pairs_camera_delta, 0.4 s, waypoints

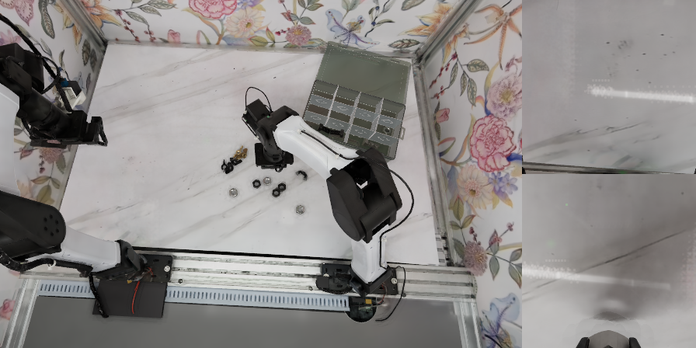R 35 -28 809, 0 32 95, 100 -7 2, 23. L -426 -75 648, 0 32 95, 100 -4 2, 95. Camera 792, 0 -31 -95

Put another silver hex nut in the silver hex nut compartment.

R: position x=+113 y=-61 z=-62 rotation rx=+6.5 ry=-3.0 rz=+6.8 grip=-23 | L: position x=+0 y=+0 z=+0
